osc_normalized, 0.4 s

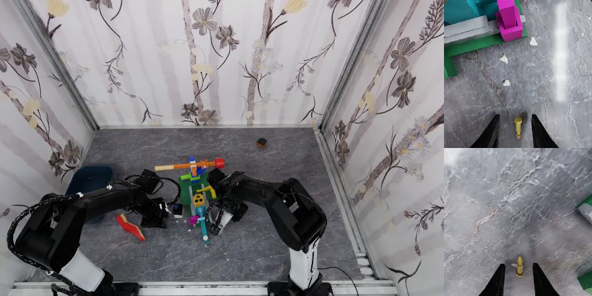R 267 -101 24, 6 -5 -100, 61 80 0, 28. L 241 154 27, -2 -35 -94, -100 3 1, 31. Camera -128 -65 903, 64 0 -77, 0 -100 0

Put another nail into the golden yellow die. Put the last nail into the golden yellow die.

[-0.001, 0.000, -0.018, 0.000, 0.000, 0.000, 0.38, 0.002, -0.006, -0.014, 0.000, 0.000, 0.000, 0.31]
